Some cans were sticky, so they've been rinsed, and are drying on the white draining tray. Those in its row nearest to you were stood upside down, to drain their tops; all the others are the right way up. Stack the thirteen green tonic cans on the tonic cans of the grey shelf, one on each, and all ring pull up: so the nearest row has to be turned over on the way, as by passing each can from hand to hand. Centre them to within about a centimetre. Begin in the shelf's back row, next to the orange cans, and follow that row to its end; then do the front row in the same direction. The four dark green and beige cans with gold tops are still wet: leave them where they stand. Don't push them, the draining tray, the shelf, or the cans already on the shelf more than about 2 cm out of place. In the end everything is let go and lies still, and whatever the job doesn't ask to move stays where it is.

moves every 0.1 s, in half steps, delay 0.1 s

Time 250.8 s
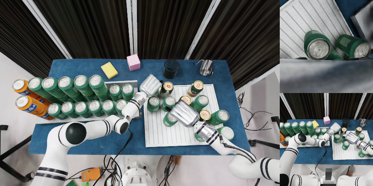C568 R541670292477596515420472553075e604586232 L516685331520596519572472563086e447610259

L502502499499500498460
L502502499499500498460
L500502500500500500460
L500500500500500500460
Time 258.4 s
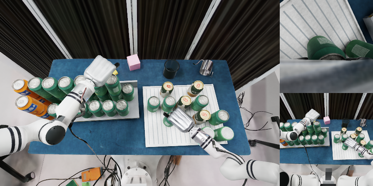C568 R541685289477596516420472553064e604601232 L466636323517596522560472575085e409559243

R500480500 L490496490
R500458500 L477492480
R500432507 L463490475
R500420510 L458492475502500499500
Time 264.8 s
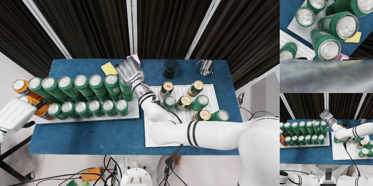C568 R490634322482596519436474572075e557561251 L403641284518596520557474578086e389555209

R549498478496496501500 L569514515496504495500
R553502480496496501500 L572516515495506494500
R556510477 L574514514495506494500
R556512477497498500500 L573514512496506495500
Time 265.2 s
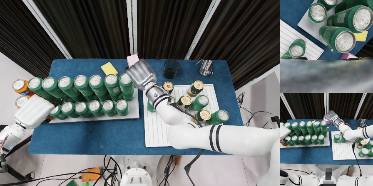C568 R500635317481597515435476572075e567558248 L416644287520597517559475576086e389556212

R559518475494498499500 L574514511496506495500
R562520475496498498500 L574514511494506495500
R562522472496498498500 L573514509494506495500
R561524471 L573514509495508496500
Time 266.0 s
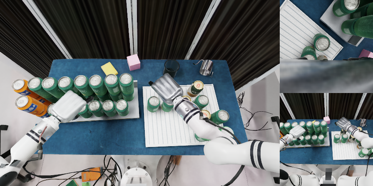C568 R524644306481598509433480572075e587561239 L443649292523597510565477572086e389562223

R558524470499502498500 L571512503495508496500
R560526469 L570514502495508496500
R558526470499502498500 L570512502498508497500
R558526468498502497500 L570514502496508498500
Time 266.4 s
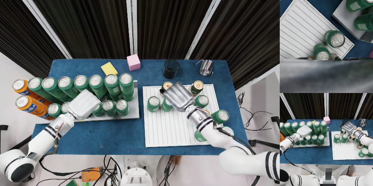C568 R535650299482598508434482573075e594563233 L455652293523597508569478569086e392566231

R557526469499504496500 L571512501496508498500
R556526467 L570512499499506498500
R556526467500504497500 L569512497498506497500
R558526468 L570514496498506497500
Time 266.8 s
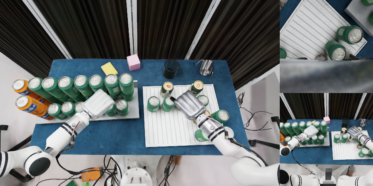C568 R547655293484598508435483574075e600566227 L468654294524597506572479566086e397571240

R556526467500504497500 L567512499500506500500
R558526468501504494500 L566514497502506499500
R556526467500504497500 L566514497
R557526466500504497500 L565516496502504499500
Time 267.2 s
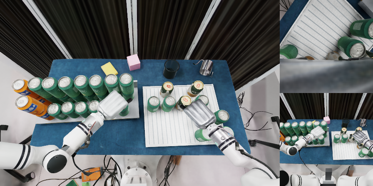C568 R558661286486599508437484576075e605569221 L480657294523597507574478563086e405577249

R556526467502506496500 L566514494503504500500
R553526467502504496500 L564514494503504500500
R548526468500504497500 L559514492504504499500
R547524469 L554514494504504499500
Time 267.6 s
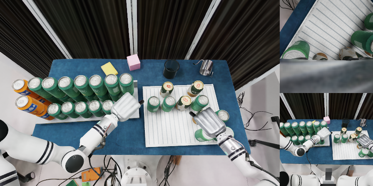C568 R569666279489599509439486578075e608572216 L493660294522597510576476560086e415584256

R541520471500504497500e514516472 L550514492503502500500
R538518473e512516473 L545512493504502499500
R519510485 L530508492
R517508489503500498500 L524508494503502500500
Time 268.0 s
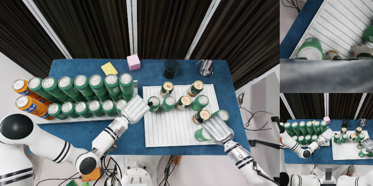C568 R576670274490599509441486579075e610574212 L500662293523597512577474559086e423589260

R519510488 L526506498
R519512485 L524506494
R514508489500502500500 L518506497500500500500
R511506491 L515506496
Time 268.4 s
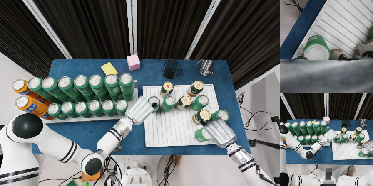C568 R579672272491599511441486580075e611576211 L504663293522596514577473558086e427592261

R511506491 L515506496502500499500
R510504493 L512504496
R510504493502500499500 L514504495503502500500
R510504493 L515502496
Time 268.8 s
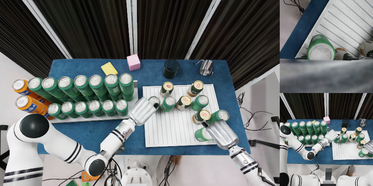C568 R582673271491599511441486580075e612577210 L506664292522596516577472557086e429594261

R507506492 L515502496
R504502495 L508502497
L503504498
hold
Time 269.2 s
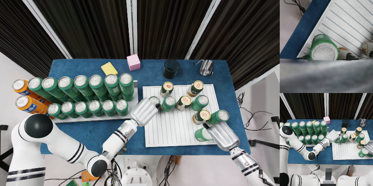C568 R582674270491599511441486580075e612578209 L508664292522596517578472556086e431595261

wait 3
L508506514
L516510531
L521516544
L526520550
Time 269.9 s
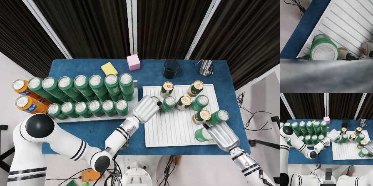C568 R582673270491599511441486580075e612578209 L511666298523596516578472557086e432595261

L525522552
L523522550
L521528540
L519532531
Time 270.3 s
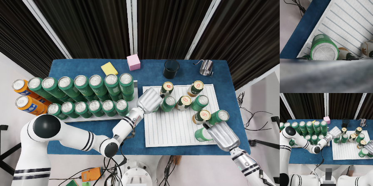C568 R582673270491599511441486580075e612578209 L515671308522596516577472557086e435598261

L512538516
L505540506
L503528500
L502524499
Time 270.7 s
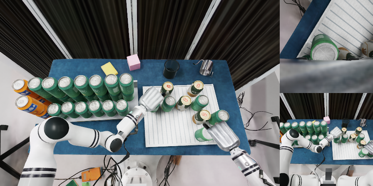C568 R582673270491599511441486580075e612578209 L517677310522596516577472557086e437603261

L502524499
L499524498
L499518498
L499516498
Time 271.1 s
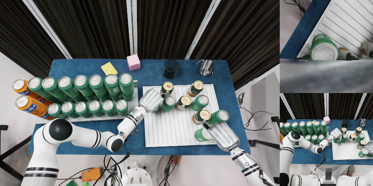C568 R582673269491599511441486580075e612578209 L517681310522596516577472557086e438607260

L500516497
L502512499
L502512499
L499514498
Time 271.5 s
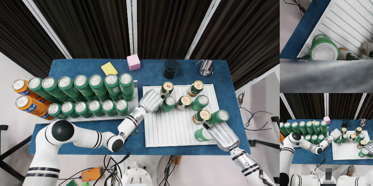C568 R582673269491599511441486580075e612578209 L517684310522596516577472557086e439609260

L500514497
L500508497
hold
hold
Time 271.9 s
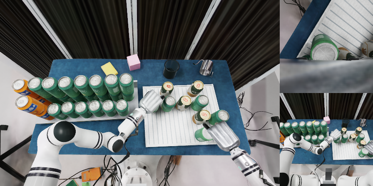C568 R582673269491599511441486580076e612578209 L517685310522596516577472557086e439610259

hold
L500500500500500500460
L500500500500500500460
L500500500500500500460
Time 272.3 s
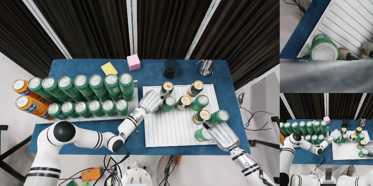C568 R582673269491599511441486580076e612578209 L517685310522596516578472557063e439610259

L500500500500500500460
L500500500500500500460
L500500500500500500460
L500480500
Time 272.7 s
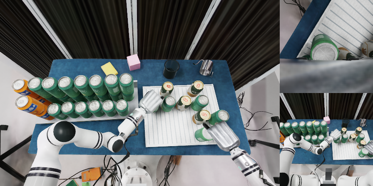C568 R582673269491599511441486580076e612578209 L517685310522596516578472557063e438609260

L500458500
L502418503
L503392508
L486384501506500495490
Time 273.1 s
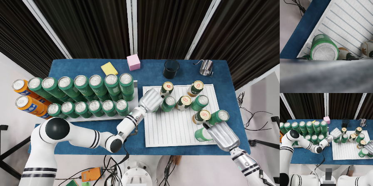C568 R582673269491599511441486580076e612578209 L516674309521597515578474557063e435600261

L467390493507500492490
L450414491507500492490
L444432490510500493490
L443444488508500494490
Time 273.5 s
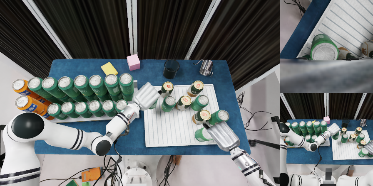C568 R582673269491599511441486580076e612578209 L508657306526595519577468555063e425588260

L445450487507500492490
L441452490507498492490
L437458488506498495490
L437460488506498495490
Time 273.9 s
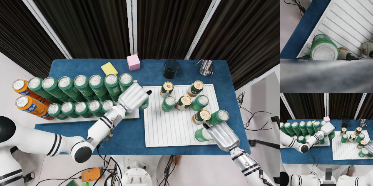C568 R582673269491599511441486580076e612578209 L496649303530593521576463554063e413583255

L436462489506498495490
L433468491506498495490
L431472493506498498490
L430480491504496499490
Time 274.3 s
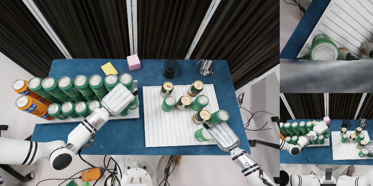C568 R582673269491599511441486580076e612578209 L483644300533592524574460554063e402578247

L431480493
L430484494503496500490
L428486498504494502490
L428490498504494502490
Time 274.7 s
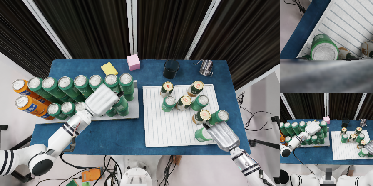C568 R582673269491599511441486580076e612578209 L469642298532591525572459556063e394573238

L428490498504496502490
L424492500502496503490
L424492500502494503490
L426492502504494505490
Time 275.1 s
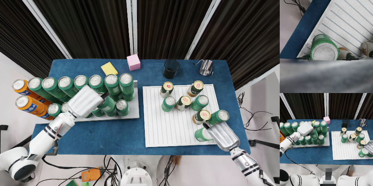C568 R582673269491599511441486580076e612578209 L454641297531592525571460558063e389568229

L426492502502494503490
L426490502501496504490
L426490502502496506490
L427490503502496506490
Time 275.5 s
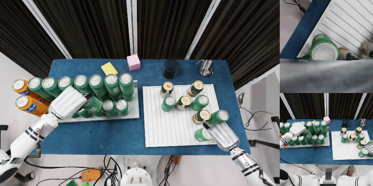C568 R582673269491599511441486580076e612578209 L440641296528593525570462561063e388564223

L427492501501496504490
L427492501501496504490
L427492501501496504490
L427492503501496504490
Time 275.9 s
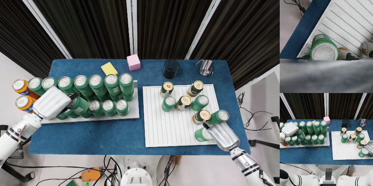C568 R582673269491599511441486580076e612578209 L425642295526594523569465564063e388562219

L428494502501496504490
L428494502499496506490
L428496502498496504490
L432496504499498506490
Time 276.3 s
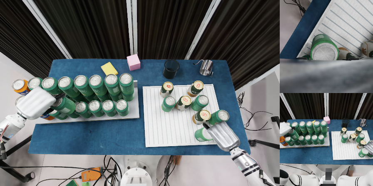C568 R582673269491599511441486580076e612578209 L410642295523595521567469567063e387562217

L438500502499498506490
L445502504
L452504507500498503490
L474500505
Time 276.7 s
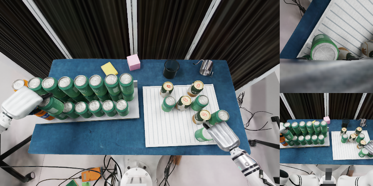C568 R582673269491599511441486580076e612578209 L398644295520596519567472569063e386564217

L480502507
L480506507
L480506507
L488506507501500502490
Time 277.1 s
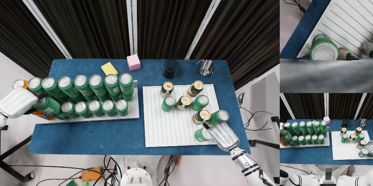C568 R582673269491599511441486580076e612578209 L394646296519596519567473570063e385567218

L492506506
L492508503
L494504505
L498504504
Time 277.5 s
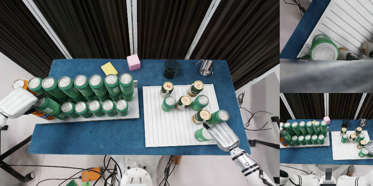C568 R582673269491599511441486580076e612578209 L392649296518597519567474570063e384570219

L500506503
L500506503
L501498504
hold
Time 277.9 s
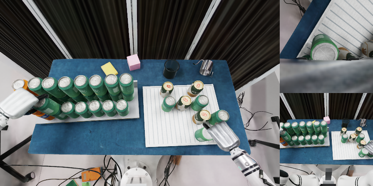C568 R582673269491599511441486580076e612578209 L392650296519596519567473569063e383571219

hold
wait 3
R498514501500502500513 L500498503502500499527
R498528501500502500513 L498498501502500499527
R498536501500500500507 L500498500500500500519
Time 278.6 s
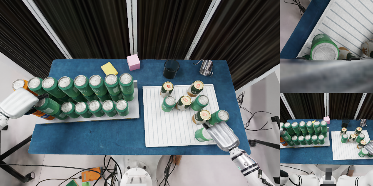C568 R582676270491599511442486580084e612580209 L392649297519596520567472569074e383572219

R500536500 L499502498500498500505
R500532500
R498530501
R498524501 L500482500
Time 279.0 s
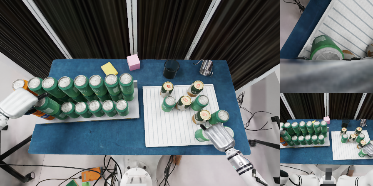C568 R583683269492599511441486580084e613587210 L392650297519596520566472569076e383571219

R498520501 L500464500
R498512501 L500458500
R498506501 L502466499
L502472499
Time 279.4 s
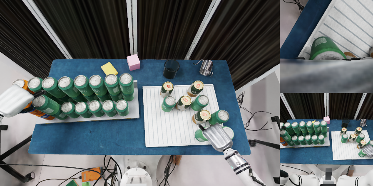C568 R583686269492599511441486580084e614590210 L392642297519596521566472570076e385567218

R500502503 L502478499
R500502503 L503484498
R498504501 L503486498
L503486498
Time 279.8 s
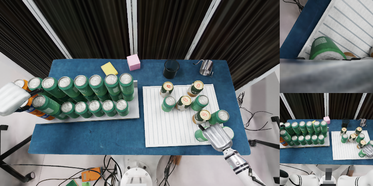C568 R582686270492599511441486580085e614590210 L392638297519596521566472570076e386563217

L502486499
R501502502 L503486498
L503492498
L504498499
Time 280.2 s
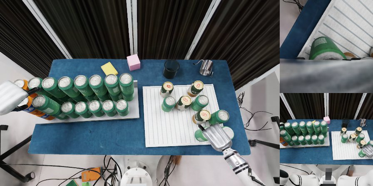C568 R583686270492599511441486580085e614591210 L391636297519596521566472570076e387562216

L503500500
hold
hold
hold
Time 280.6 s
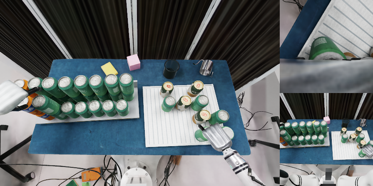C568 R583686270492599511441486580085e614591210 L392636297519596520566472570076e387562216

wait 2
R500500500500500500460 L499500498498502501516
R500500500500500500460 L499500498500502500516
R500500500500500500460 L500498500500500500508
R499500498500500500460
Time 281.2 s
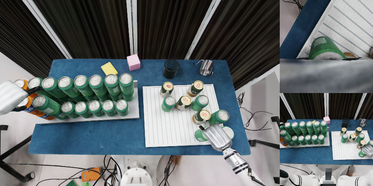C568 R583686270492599512442486580062e614591210 L392636296519596520567473569089e387562216

R499500498500500500460
R500500500500500500460
R500478500 L512492493501500492500
R500456500 L523484487502500483500
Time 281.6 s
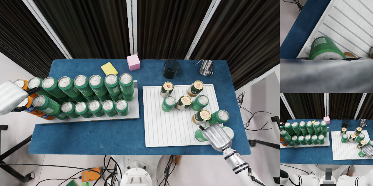C568 R582686269492599510442487580062e613588210 L393635296521596520566471569089e387562216

R501432504 L535484483500500477500
R500424503 L541488484500500474500
R500426503 L541490484502502476500
R488430504502498506490 L549494485501502472500
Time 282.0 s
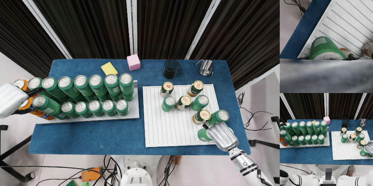C568 R583672269491599511442486580062e612577209 L400632293536591520561460569089e386563215

R476430506504498515490 L557494486502502466500
R479446506506498511490 L543498490500502474500
R469456509506498518490 L544500491500504474500
R450456511507498532490 L557498492502504466500
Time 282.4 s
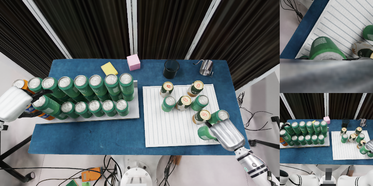C568 R578662270480597511444479580062e610570208 L410631291554582520553448567089e384567216

R466466511507496520490 L541500494502502476500
R466472511509496521490 L536502495501502479500
R454470513509498531490 L546500495502502473500
R438466515511496540490 L557502492501502469500
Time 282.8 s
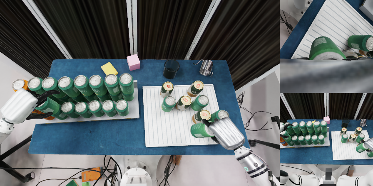C568 R569656272461591515448465578062e610573208 L420632289568570520544438565089e382574217

R441468515511494540490 L555500493501502469500
R443470514509494538490 L555500493501504469500
R443470514509494538490 L552502493501504469500
R441470512511494540490 L552502493500502470500
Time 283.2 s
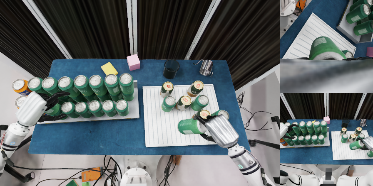C568 R558651274437575518458448574062e613583210 L431632288582553519531429564089e380583219

R441470512511496540490 L551502494500502470500
R441470512511496540490 L554500494500502470500
R443470514509494541490 L552500495501502472500
R441470512509494541490 L552498493500502470500
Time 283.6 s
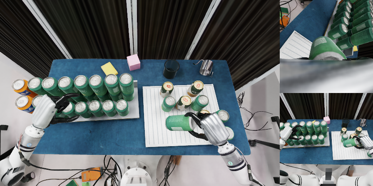C568 R546647277418554519473434571062e613597213 L441632287592536517518424563089e380595222

R441470512509494538490 L552500493500502470500
R440470511508494540490 L555500493500502470500
R440468511509494541490 L556500494501502472500
R440468511509496541490 L558498493501502472500
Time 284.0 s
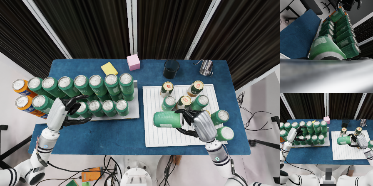C568 R534643279406528517490426567062e609612217 L452632285597516516503422563089e383608224

R440470511509496541490 L559498492499502473500
R442470510506496541490 L561498494499502473500
R443470508507496538490 L564498494499502473500
R446472506506496534490 L562500495499500478500
